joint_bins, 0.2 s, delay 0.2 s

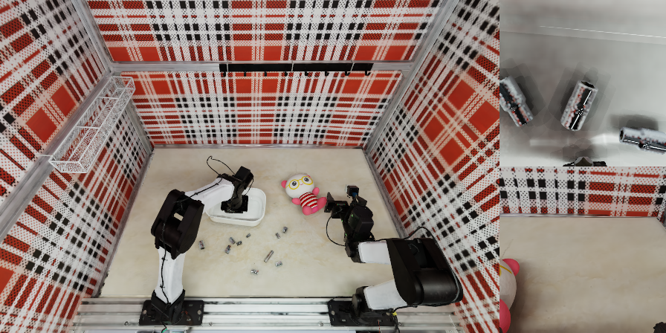R joints 3 85 16 57 5 -1, 379 -305 116, 97 -6 -22, -5 -100 4, 87. L joints -30 116 82 -47 -5 -26, 365 112 25, 17 0 -99, -5 -100 -1, 9. Camera -114 51 886, 64 0 -77, 0 -100 0

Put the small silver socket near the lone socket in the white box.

128 128 128 128 128 128 255 128 128 127 128 128 128 0
